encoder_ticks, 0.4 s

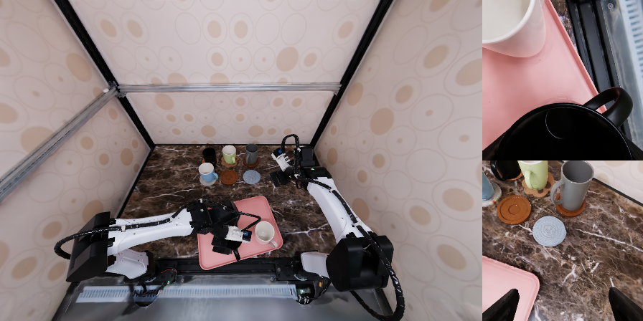R joints 3 78 65 -38 -16 -25, 363 -238 202, 58 31 -75, 54 -84 6, 95. L joints -66 91 61 -41 16 36, 99 -26 97, -12 -40 -91, -97 25 2, 87. Camera -61 -58 798, 64 -1 -77, -1 -100 0
2083,2936,2788,1615,1863,1762,95,1302,3082,2740,1581,2228,2453,87

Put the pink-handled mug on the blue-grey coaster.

2076,2803,2674,1507,1838,1726,95,1392,3072,2817,1540,2246,2442,71
